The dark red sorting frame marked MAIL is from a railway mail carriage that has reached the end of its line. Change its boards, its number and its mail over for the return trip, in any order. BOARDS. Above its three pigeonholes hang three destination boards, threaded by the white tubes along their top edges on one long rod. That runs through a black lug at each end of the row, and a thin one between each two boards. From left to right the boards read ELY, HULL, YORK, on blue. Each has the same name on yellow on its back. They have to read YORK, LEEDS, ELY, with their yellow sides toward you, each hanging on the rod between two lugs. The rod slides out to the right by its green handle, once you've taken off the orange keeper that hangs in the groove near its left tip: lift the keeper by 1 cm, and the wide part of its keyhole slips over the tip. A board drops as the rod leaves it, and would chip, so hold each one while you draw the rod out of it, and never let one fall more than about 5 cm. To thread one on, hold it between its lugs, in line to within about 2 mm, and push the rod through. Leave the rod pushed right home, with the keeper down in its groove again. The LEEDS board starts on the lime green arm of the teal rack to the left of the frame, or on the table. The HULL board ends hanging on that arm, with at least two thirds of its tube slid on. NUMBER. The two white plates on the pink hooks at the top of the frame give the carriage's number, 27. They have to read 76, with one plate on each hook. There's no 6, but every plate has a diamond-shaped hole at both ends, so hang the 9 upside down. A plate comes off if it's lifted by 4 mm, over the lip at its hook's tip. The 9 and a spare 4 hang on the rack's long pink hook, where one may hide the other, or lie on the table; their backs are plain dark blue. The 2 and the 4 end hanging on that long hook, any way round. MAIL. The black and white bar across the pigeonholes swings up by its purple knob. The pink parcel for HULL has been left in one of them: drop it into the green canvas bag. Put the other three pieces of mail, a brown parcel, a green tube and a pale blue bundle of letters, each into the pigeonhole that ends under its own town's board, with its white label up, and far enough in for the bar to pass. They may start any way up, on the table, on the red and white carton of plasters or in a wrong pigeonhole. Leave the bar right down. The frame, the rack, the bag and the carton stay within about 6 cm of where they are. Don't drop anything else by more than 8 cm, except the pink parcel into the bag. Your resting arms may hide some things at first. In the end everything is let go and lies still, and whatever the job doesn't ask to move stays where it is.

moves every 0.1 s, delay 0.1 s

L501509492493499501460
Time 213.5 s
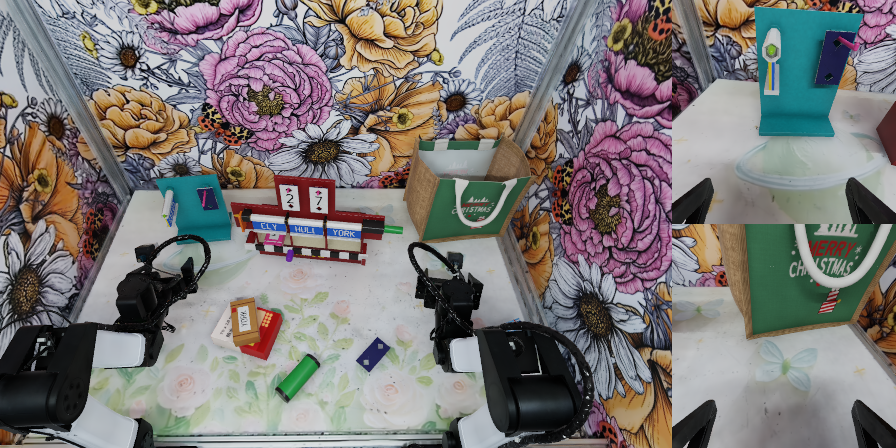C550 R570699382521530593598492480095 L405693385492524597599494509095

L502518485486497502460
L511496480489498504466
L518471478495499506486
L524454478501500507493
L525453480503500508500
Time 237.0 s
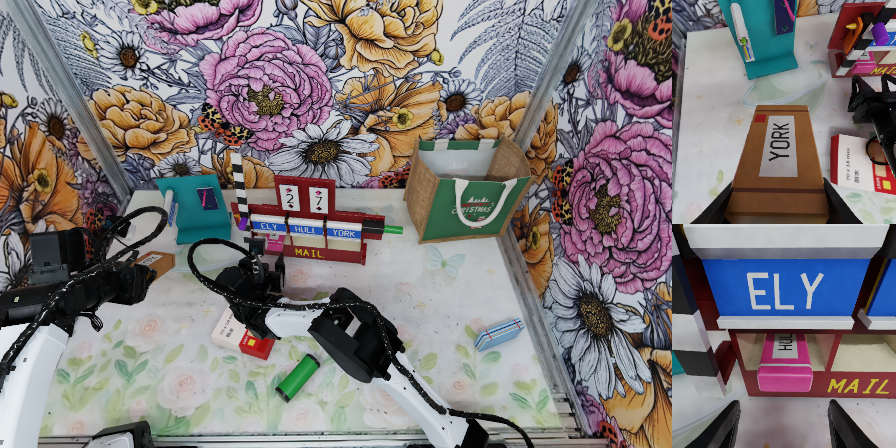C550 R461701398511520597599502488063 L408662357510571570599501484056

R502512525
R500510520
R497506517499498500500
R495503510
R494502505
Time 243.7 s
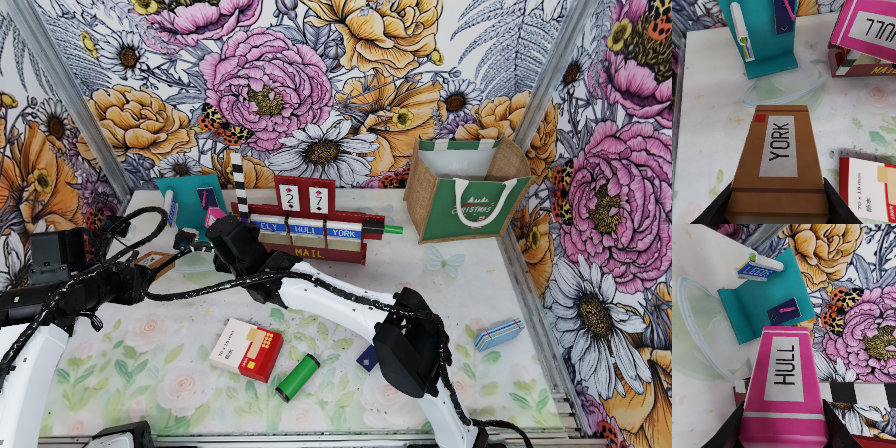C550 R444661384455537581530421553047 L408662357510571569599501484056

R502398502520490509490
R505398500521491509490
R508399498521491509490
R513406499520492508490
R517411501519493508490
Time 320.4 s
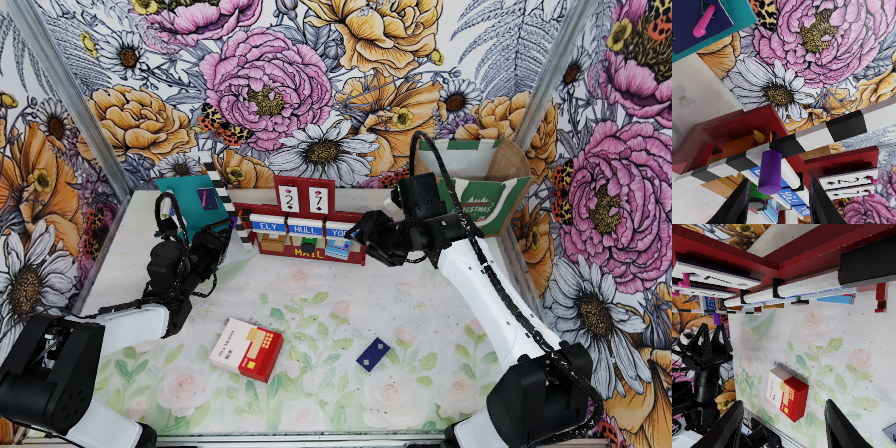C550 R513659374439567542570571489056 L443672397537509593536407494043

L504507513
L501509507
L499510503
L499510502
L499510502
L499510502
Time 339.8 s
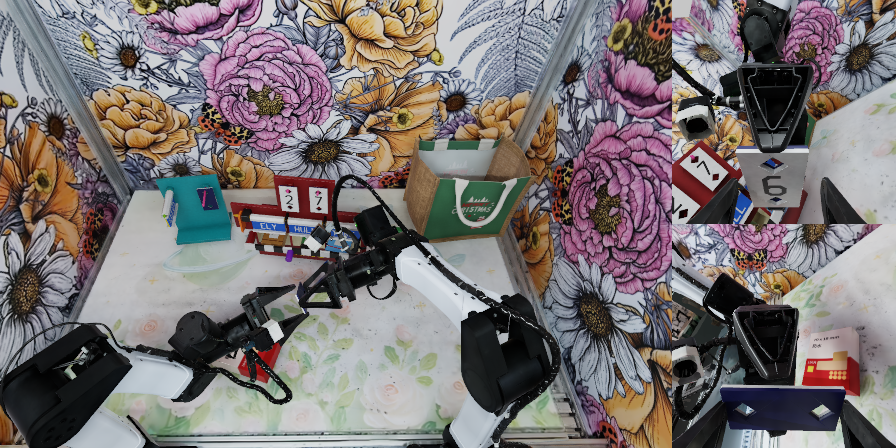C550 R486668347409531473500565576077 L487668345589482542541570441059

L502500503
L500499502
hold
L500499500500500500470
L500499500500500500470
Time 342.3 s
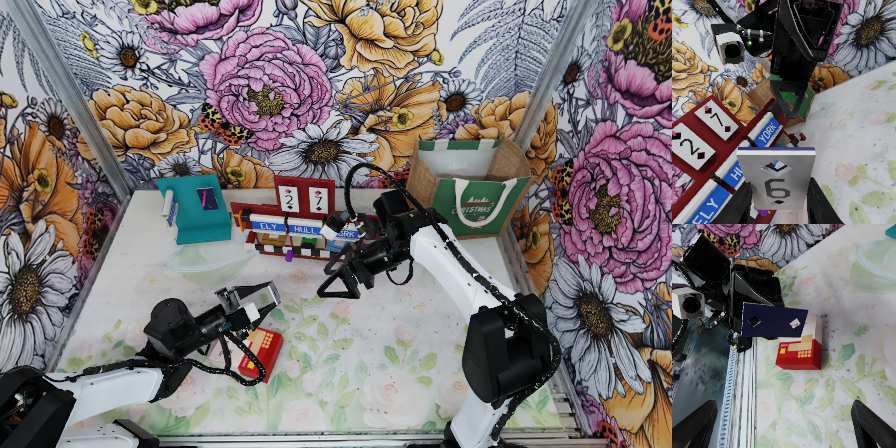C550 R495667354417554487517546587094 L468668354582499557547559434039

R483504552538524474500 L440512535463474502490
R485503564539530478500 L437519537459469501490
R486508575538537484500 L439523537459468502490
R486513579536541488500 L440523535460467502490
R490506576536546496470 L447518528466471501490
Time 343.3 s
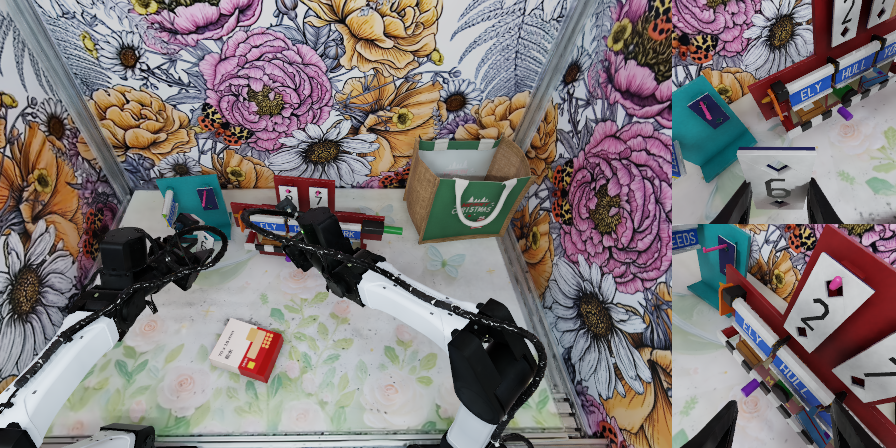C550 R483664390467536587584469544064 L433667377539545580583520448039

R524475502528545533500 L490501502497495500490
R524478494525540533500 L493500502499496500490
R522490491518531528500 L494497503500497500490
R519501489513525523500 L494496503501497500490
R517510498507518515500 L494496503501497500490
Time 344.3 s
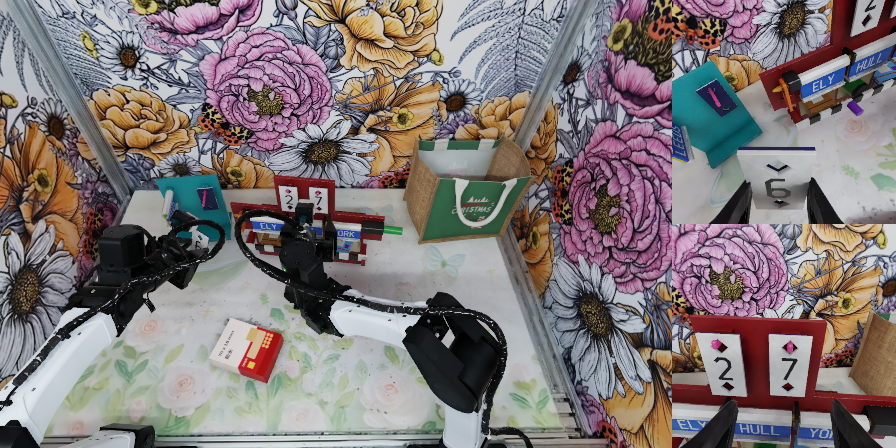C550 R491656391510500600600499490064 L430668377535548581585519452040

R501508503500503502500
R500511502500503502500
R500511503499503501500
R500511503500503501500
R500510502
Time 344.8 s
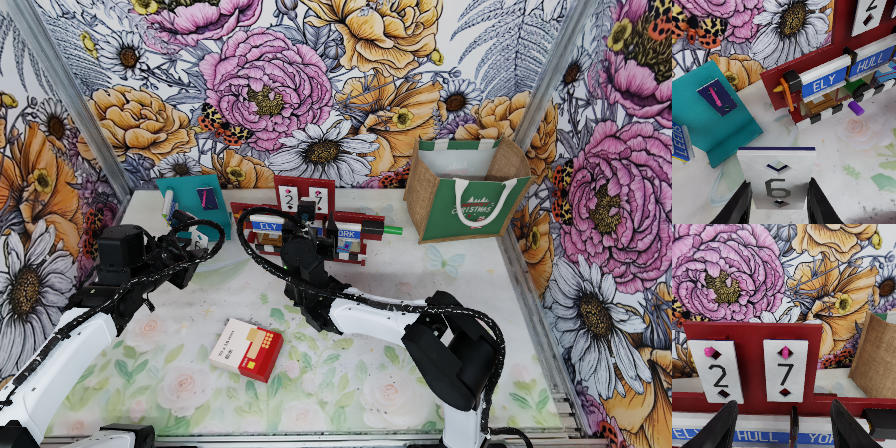C550 R491657392511500599599500489064 L430668377535548581585519452040

R501506501
R501502500
hold
hold
hold
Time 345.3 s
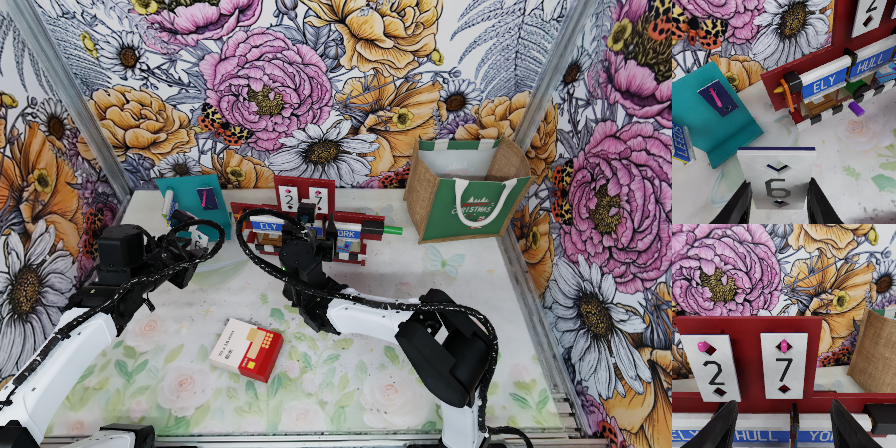C550 R491658392513499599599501487064 L430667377535547581585520452040

R500502500
R499502499
R499502499
R499502500
R500502500
R500502500
R500502499
R500502500
R500502500
R500502500
R500502500
R500502500
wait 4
R500502510499499499500
R500504520498498499500
R501503527
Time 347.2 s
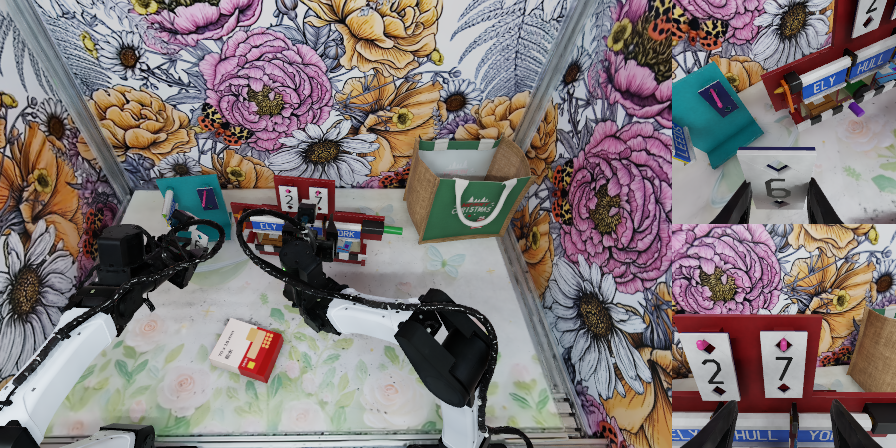C550 R492660394513500599599500487064 L430667377535547581586520452040

R501497528
R500490524
R499487521503499503500
R499488515503499503500
R498491509502500503500
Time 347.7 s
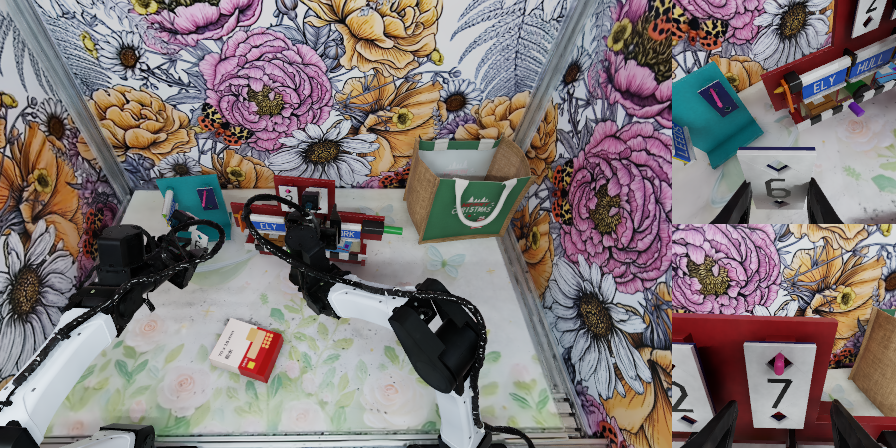C550 R494661403513502599599498487064 L430667377535547581586520452040

R498491504502499503500
R497489503502500503500
R498489503502500503500
R498489503502500503500
R499491502
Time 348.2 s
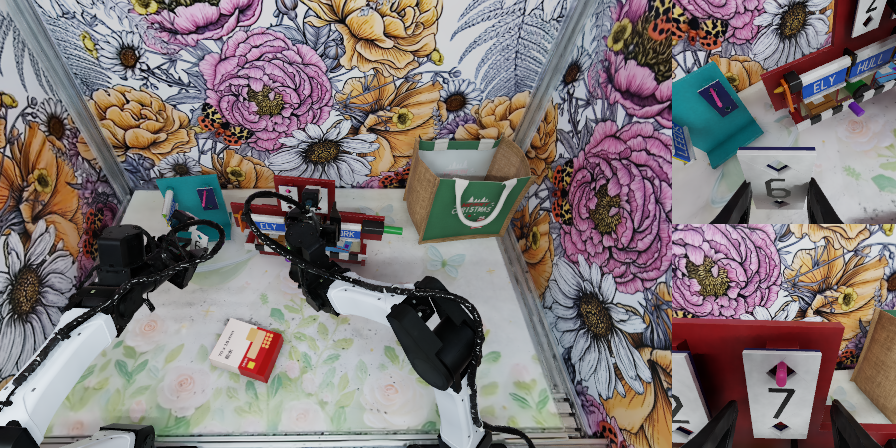C550 R493660404513501599599500487064 L430667377535547581586520452040

R499496501
hold
hold
R500500500500500500465
R500500500500500500465
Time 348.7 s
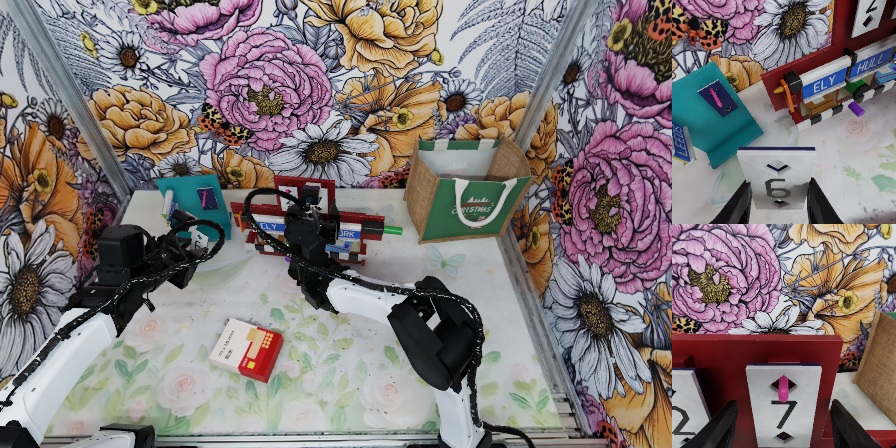C550 R493659404513500599599501487048 L430667377535547581586520452040

R500500500500500500481
R500500500500500500490
R500500500500500500490
R500500500500500500490
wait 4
R501490499
R502480498
R504475497501500501490
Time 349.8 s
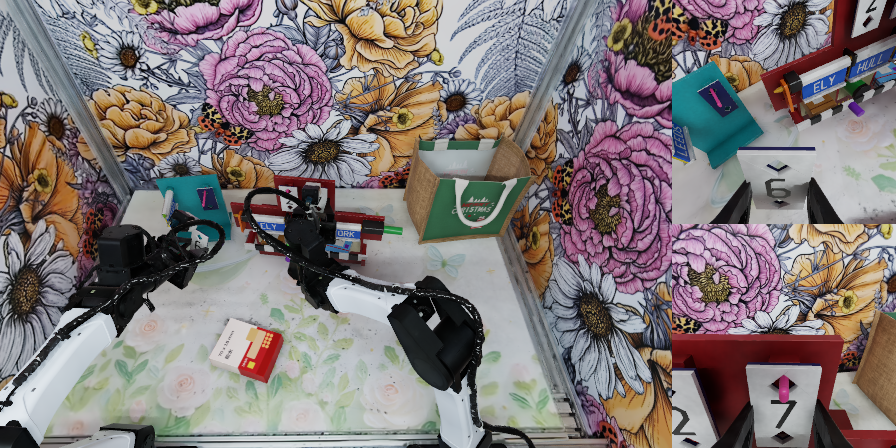C550 R493658404513501599599500487039 L430667377535547581585520452040

R505470496503500503490
R502474489503500503490
R500478483503499503490
R500478478504500504490
R502481476504501504490
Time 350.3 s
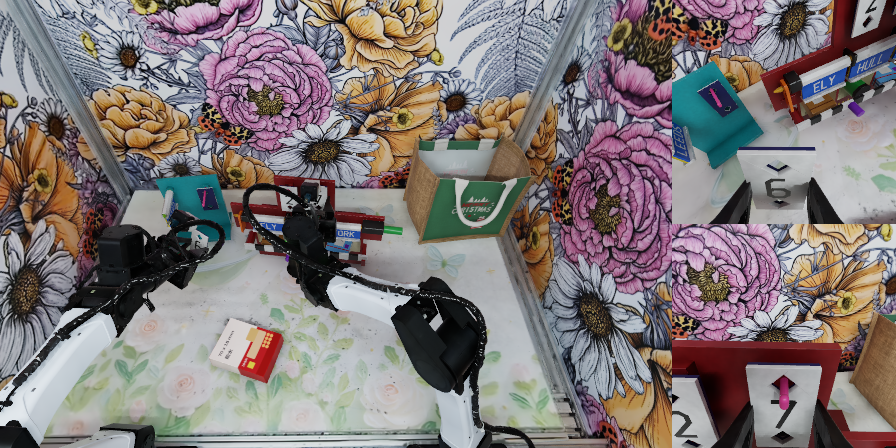C550 R493656403513502599599499487039 L430667377535547581585520452040

R499490479503500503490
R497497485502498501490
R498495490502498502490
R500494492
R500492492
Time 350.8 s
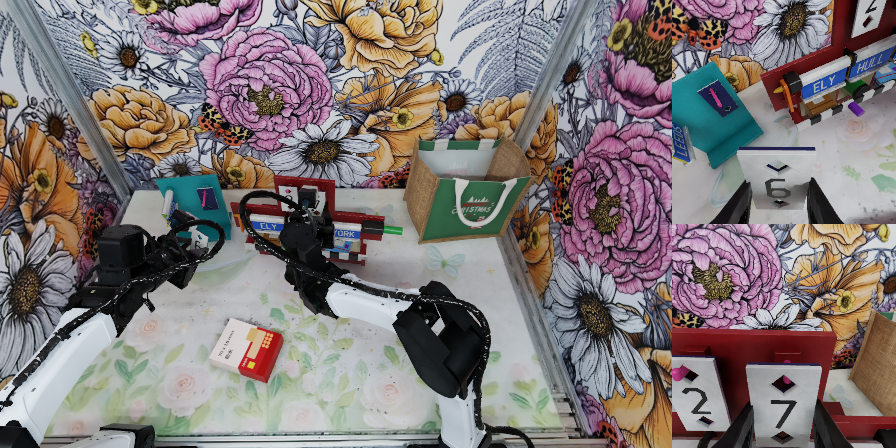C550 R492657400513502599599499487039 L430667377535547581585520452040

R500492492
R500492492
R500493492
R500492493
R501491495
R501492497
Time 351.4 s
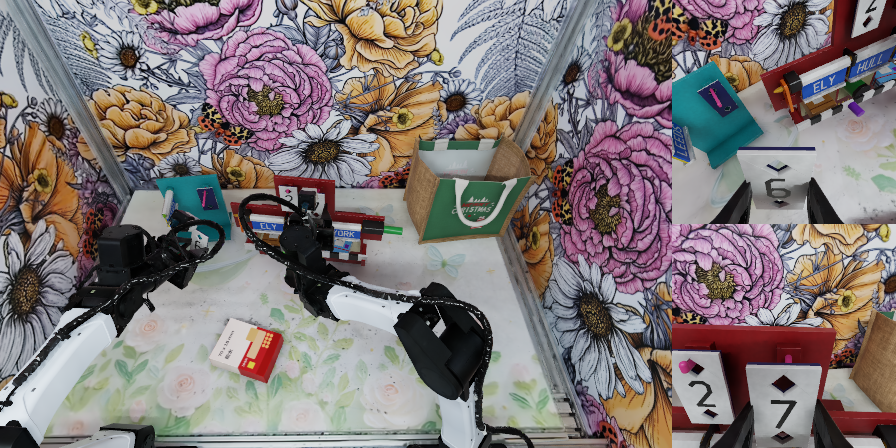C550 R492657398512502599599499488039 L430667377535547581585520452040

R501496499
hold
R500503500
R500503500
R500503500
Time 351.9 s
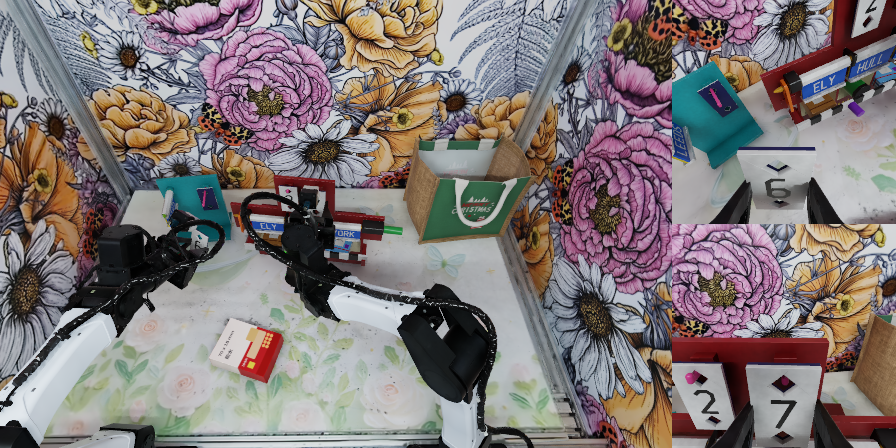C550 R492655398512500599599502488039 L430667377535547581585520452040

R500502501
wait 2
R499506488497498495490 L502491511503493499490
R499510475494496491490 L504482522507486497490
R520514476489493485490 L523477534509482495490
R541511484485492481490 L540474543509480493490
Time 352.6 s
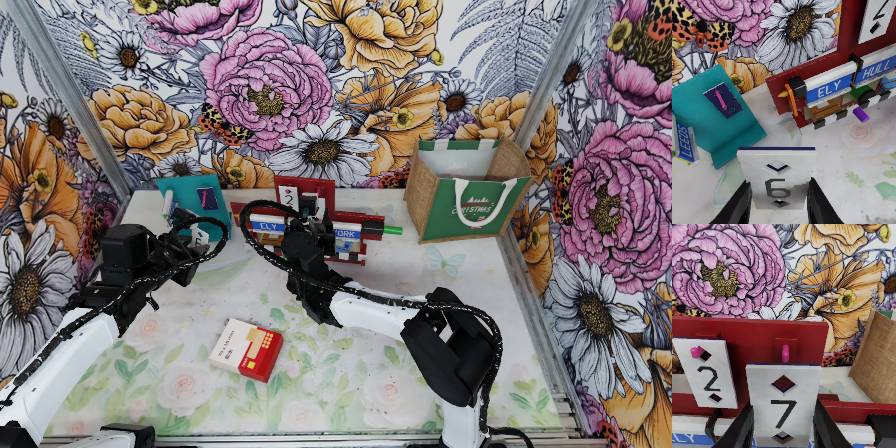C550 R492658393509504600600496492039 L432666379531545584588520457040

R564511493481492481490 L556471544510479490490
R576514498478492481490 L560468541511477488490
R577523496473490482490 L564470529512477485490
R573531493469487483490 L566472521513477484490
R570528490469489488490 L565481509511479484490
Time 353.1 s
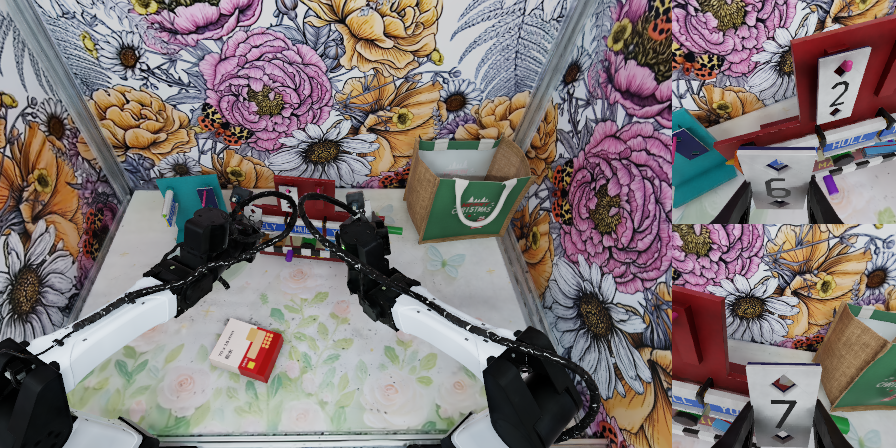C550 R524657390504525597597478502039 L465660391523534591595514471040

R568523488470491493490 L563488503509481486490
R557513486475493498490 L555492499507485488490
R547500487481495501490 L549493497506488489490
R530495488487495502490 L532494508505490491490
R520494490491496501490 L519494518504491493490
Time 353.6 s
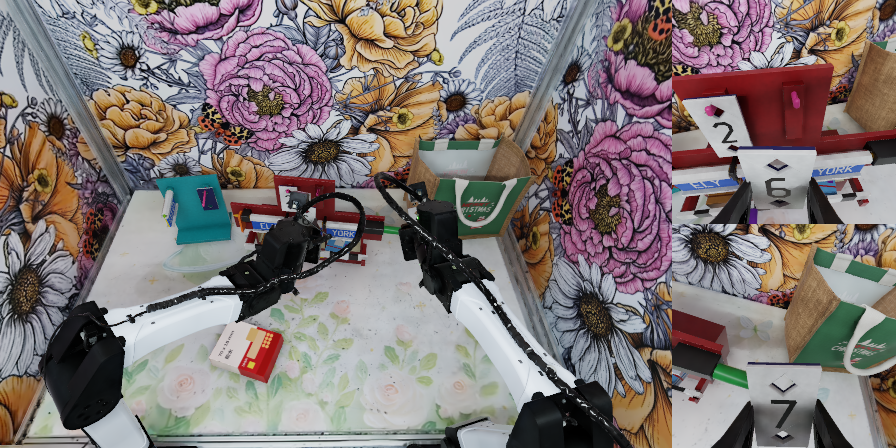C550 R549660387505548587597476508039 L489659389518526595598504480040

R509497494494496501490 L508495522503492496490
R504498497497497500490 L501496521502492497490
R502496499 L498498516502493498490
R502494500 L498500511501495499490
R503493500 L499502507501496499490
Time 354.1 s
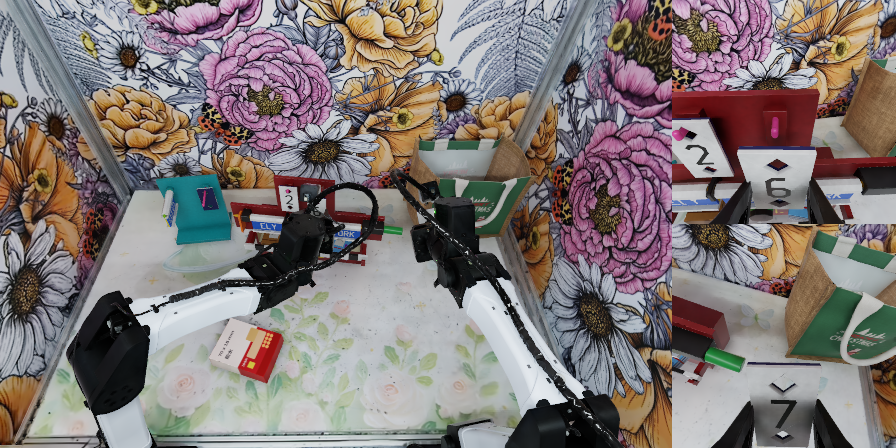C550 R552660385501554584597479512039 L493657393515523596599501484040

R503493501 L499501507501496499490
R503493501 L499502507501496500490
R502494501 L499502506500496500490
R501496501 L499502505500497500490
L499500503
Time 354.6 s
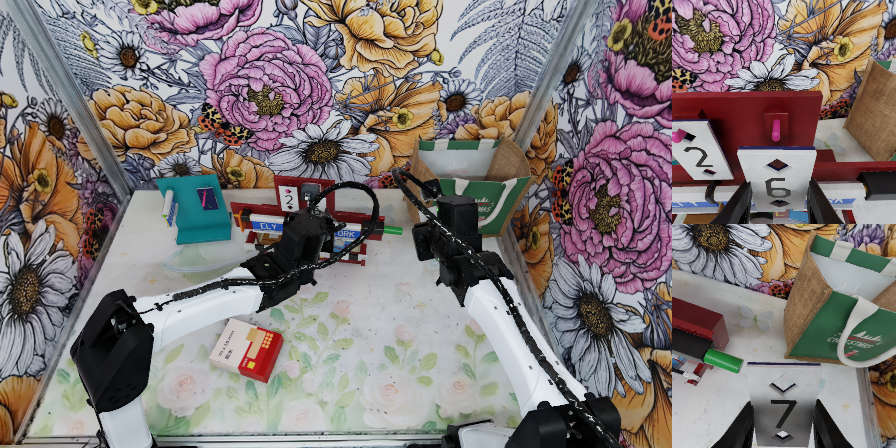C550 R553659385501554584597478513039 L493658394514523596599500486040

L499500502
hold
hold
L500502500
hold
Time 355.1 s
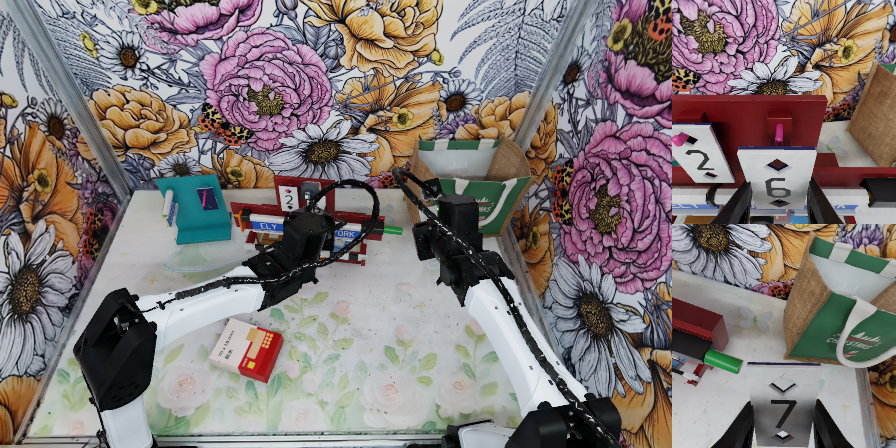C550 R553658385501553584597478513039 L493657395512522597599500488040

hold
L501502502
L501502504
L501501506
L501501507
L502500505
L503501502
L503501500
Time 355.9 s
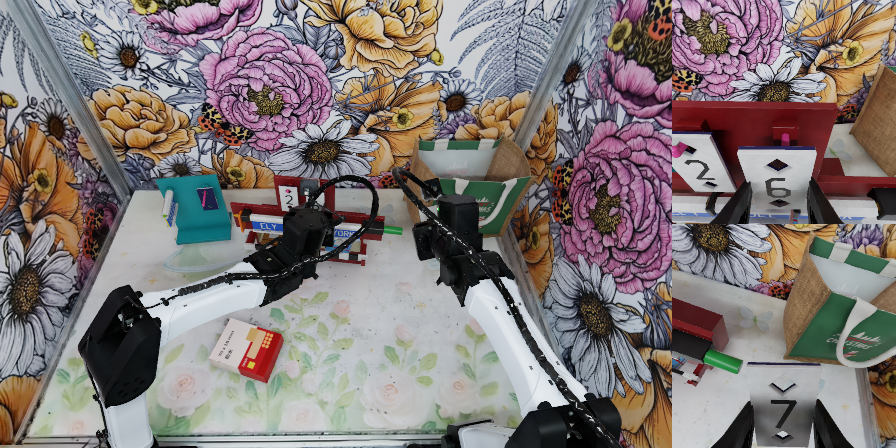C550 R553658385501553584597478513039 L492657398510522597599500490040

L504502499
L504502499
L503502499
L503501499
L502501499
hold
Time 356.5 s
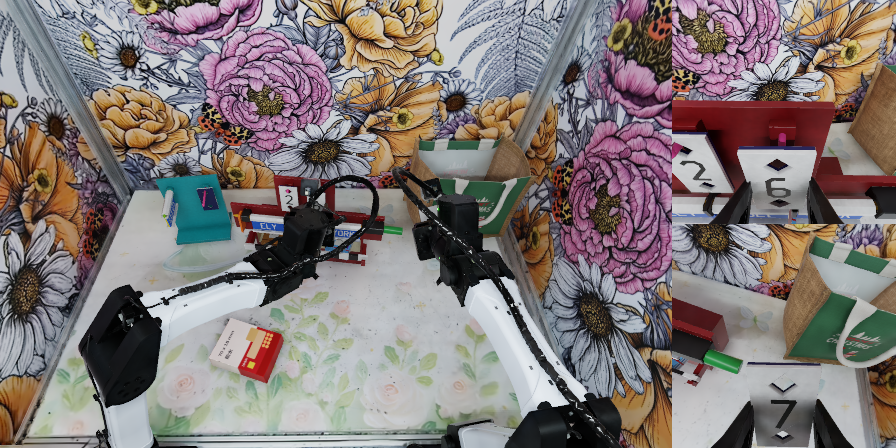C550 R553658385501553585597478513039 L493658398512522597599500488040

hold
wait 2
L501500503
L502500507
L502499510
L501499512501499500490
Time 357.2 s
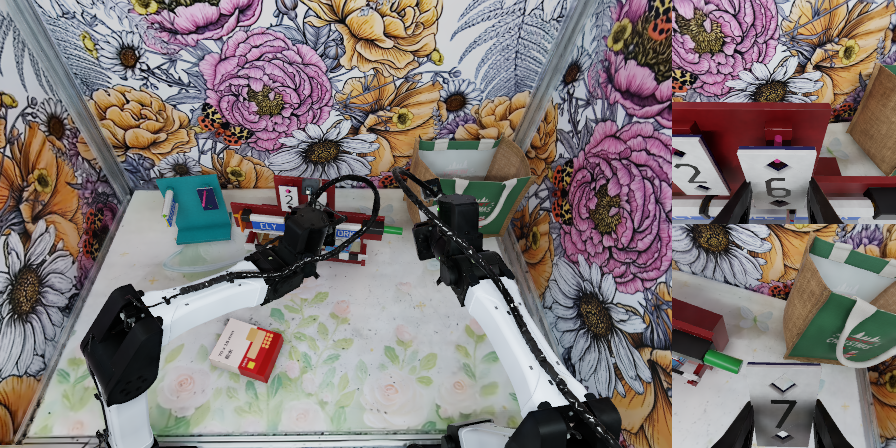C550 R553658385501553585597478513039 L494657399512522597599499488040

L500504509
L500507505
L500505502
L500502501
L500502501
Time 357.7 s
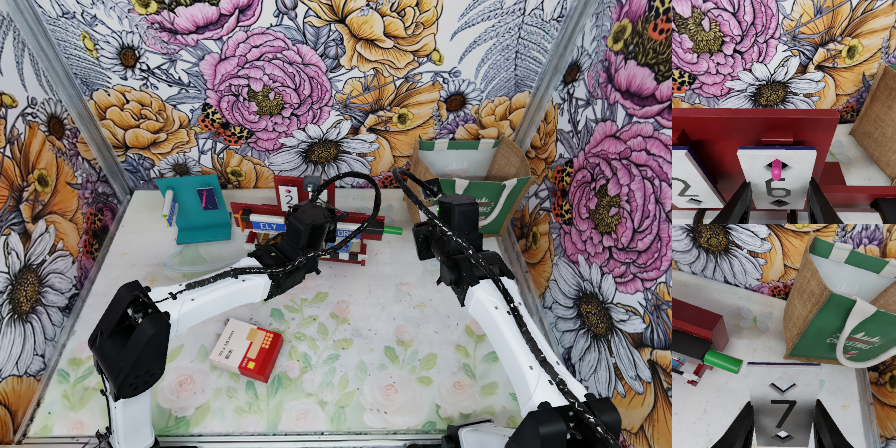C550 R553658385501553585597478513039 L494658401511522597599500488040

L500502501
L500502501
L500502501
L499502501
L499503500
L499503500
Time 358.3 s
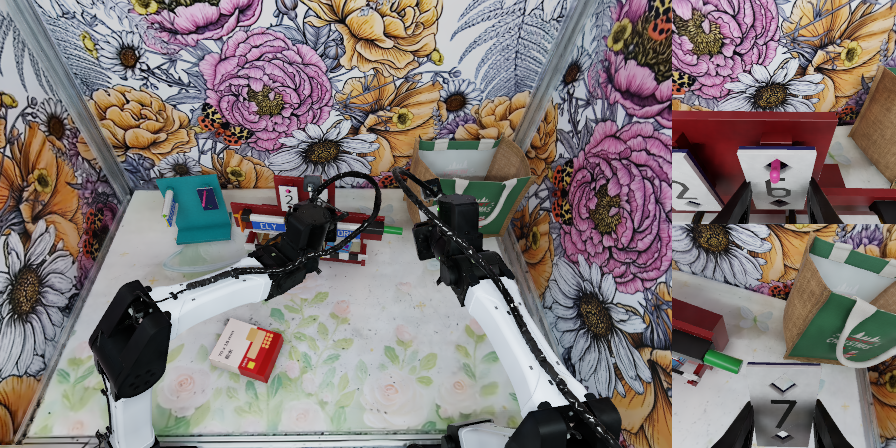C550 R553658385501553585597478513039 L494658401512521597599499488040

L499504500
L499503500
L499503500
L499502500
hold
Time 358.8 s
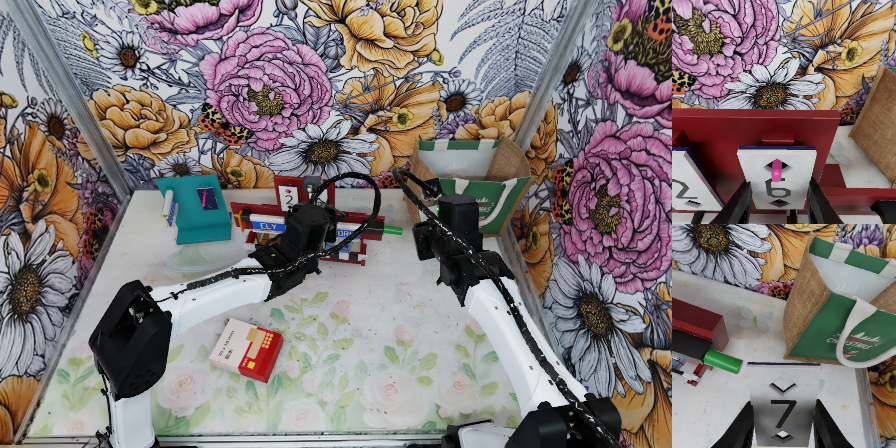C550 R553658385501553585597478513039 L494658401512521597599499488040

hold
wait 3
L500501499499500501521
L500501499499500501521
L499501499499499501515
L498499498
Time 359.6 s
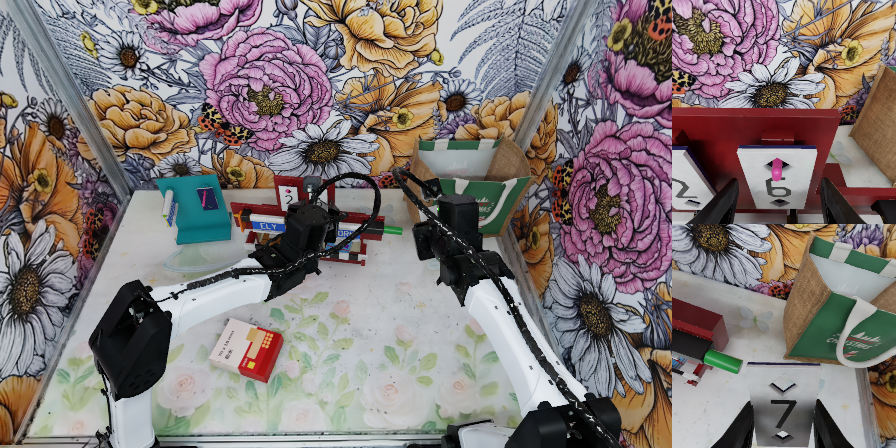C550 R553658385501554584597478513039 L494659401511522597599500488059

L497491487501498499500
L496483476502498498500
L497478465502500497500
L499466459504502494500
L483465466505502494505
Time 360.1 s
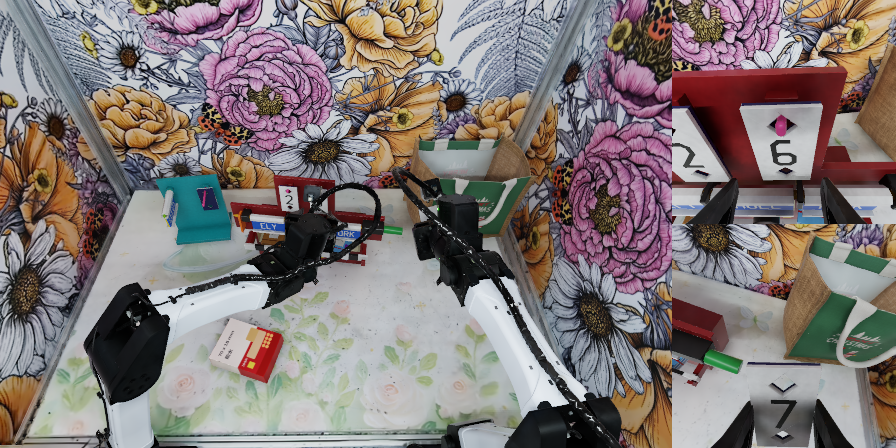C550 R553658385501554584597478513039 L493663396511525596599504488059

L465475477504501495505
L454482487503500496500
L452481495504499496500
L468479503505500495500
L484479508505501495500
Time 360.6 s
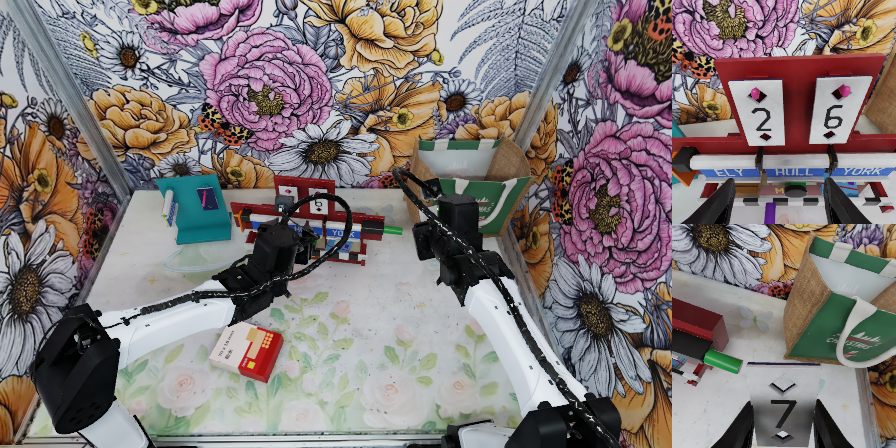C550 R553658385501554584597478513039 L476661390509526596599504489063

L497481510505502495500
L502484509504501496500
L504484506504501497500
L505485504504501497500
L505482503504501497500
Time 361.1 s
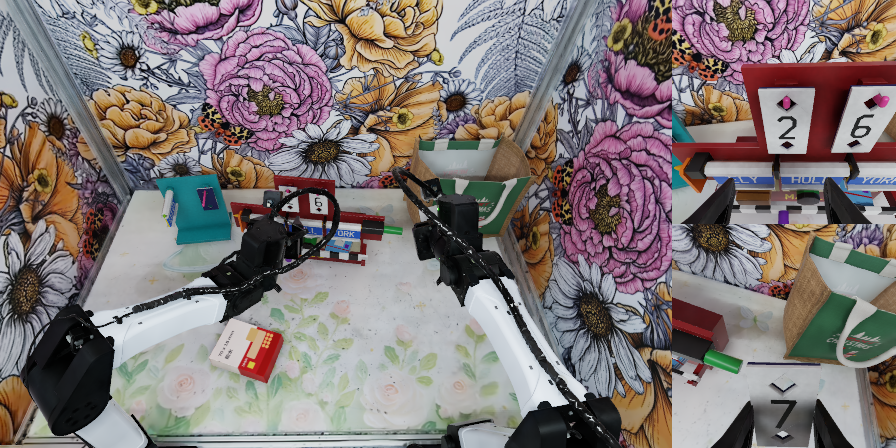C550 R553658385501554584597478513039 L475661392510526596599503489063

L504481503505501496500
L504481503505501496500
L504481503505501496500
L503483503504500496500
L502487502503500497500
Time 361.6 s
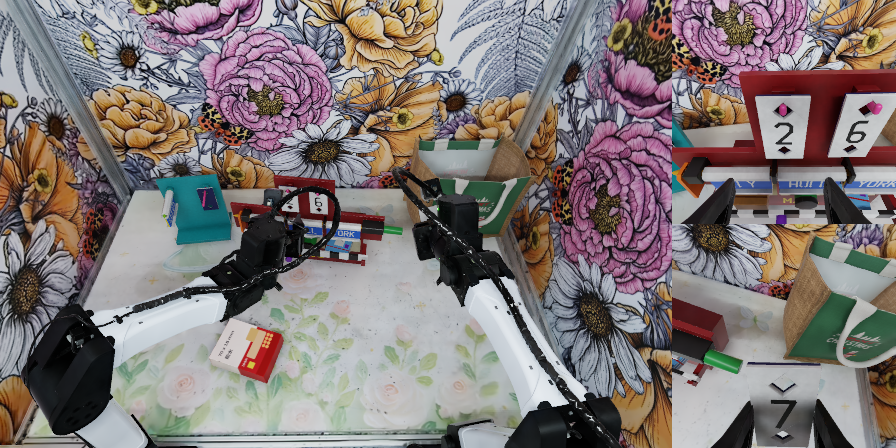C550 R553658385501554584597478513039 L476658393511523597599501488063

L501494500
hold
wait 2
L502502508
L504503518
L504505523
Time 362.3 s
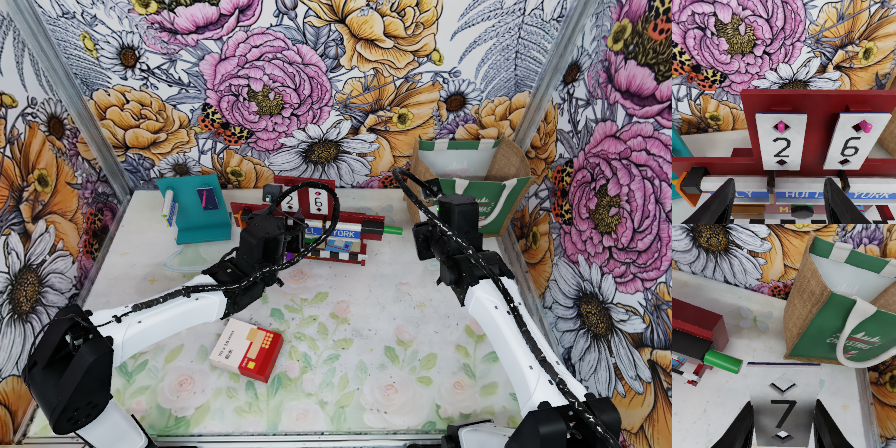C550 R553658385501554584597478513039 L476656395511521597599500489063

L504507524
L503507520
L503505519
L503502512
L502501506
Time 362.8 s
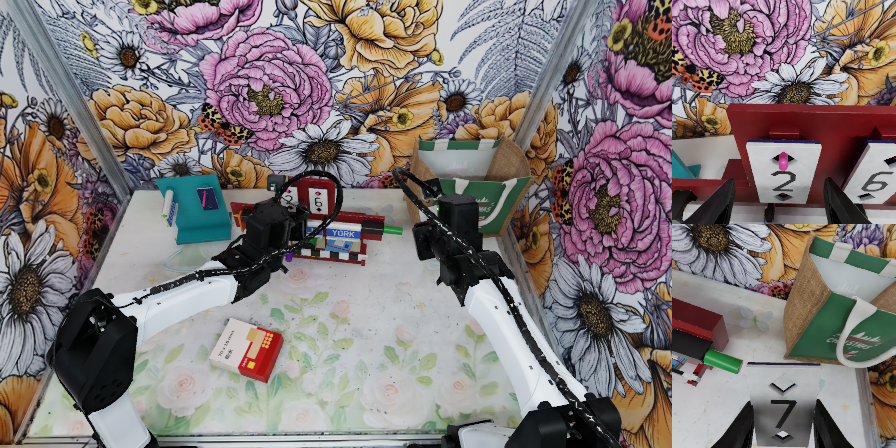C550 R553658385501554584597478513039 L477658403510521597599499490063

L503501502
L503500502
L502500502
L502501501
L501502501
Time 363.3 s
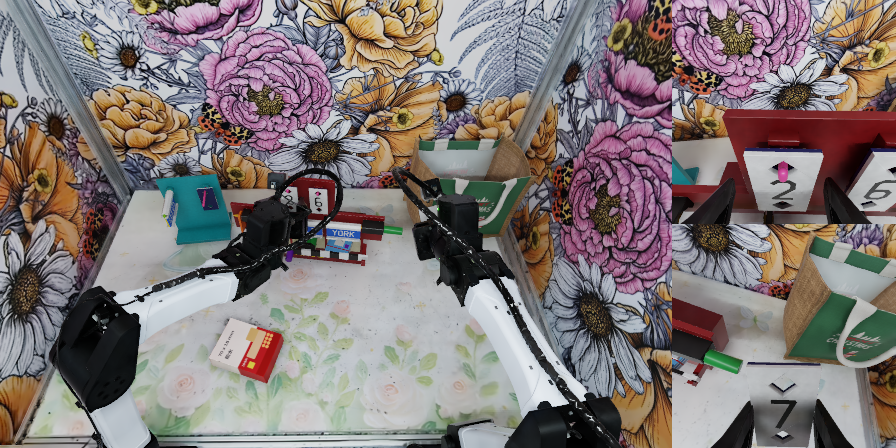C550 R553658385501554584597478513039 L477658403511521597599499489063

L501502501
L500502501
hold
hold
L500499500500500501466
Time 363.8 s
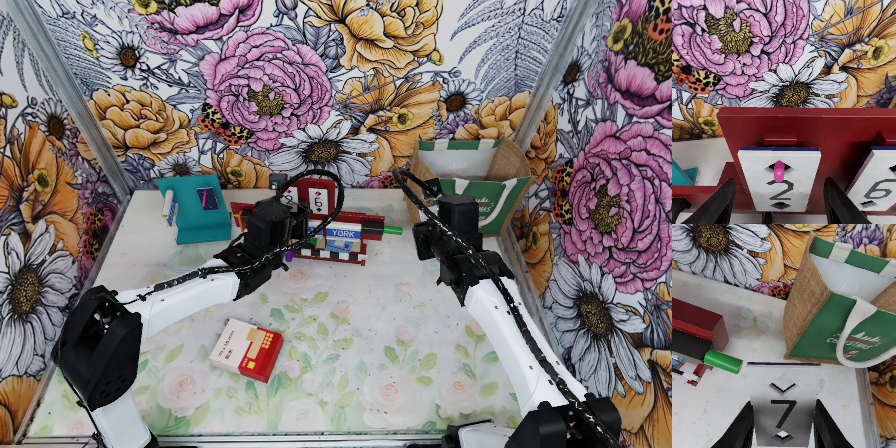C550 R553658385501554584597478513039 L477659404511521597599500489063

L500499500500499501466
L499499500500499500481
L499501500500500500490
L499502499500500500490
L500502499500500500490
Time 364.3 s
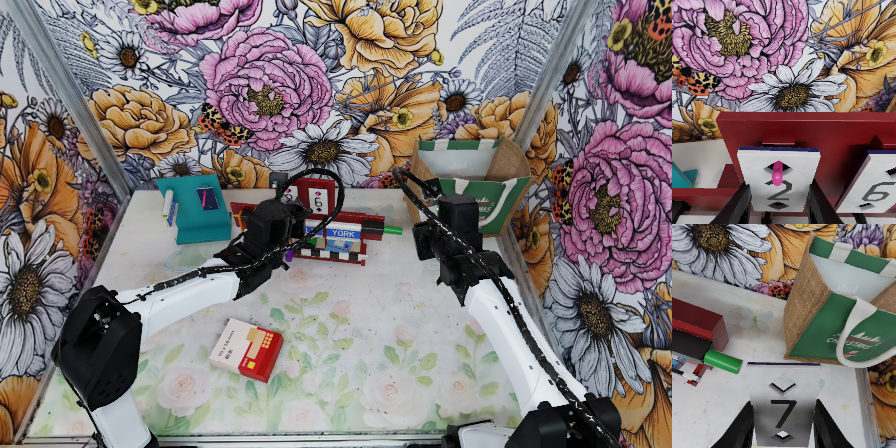C550 R553658385501554584597478513039 L477658404512521597599500488040

hold
hold
L499502499
L500502499
L499502499
L499503499
L499503499
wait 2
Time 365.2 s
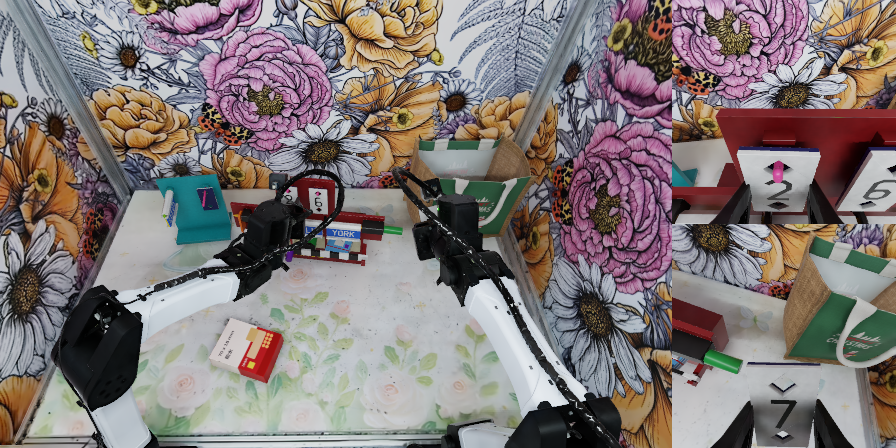C550 R553658385501554584597478513040 L477659404511521597599500488040

L499495498498500501490
L498491497497500502490
L498486497
L498482497499499501490
L500481491501500499490
L502479485503500498490
